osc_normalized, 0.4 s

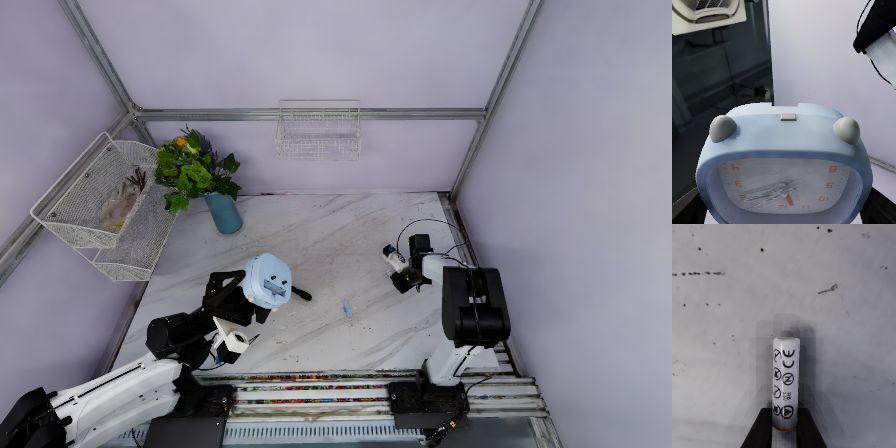R 335 -280 17, 29 20 -94, 57 -82 0, 13. L 140 82 379, 19 -80 57, 2 -58 -82, 90. Camera -119 -59 882, 63 -2 -77, -2 -100 0

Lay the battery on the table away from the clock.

[0.011, 0.001, 0.006, 0.005, -0.008, 0.003, 0.74, 0.000, 0.000, 0.000, 0.000, 0.000, 0.000, -0.53]
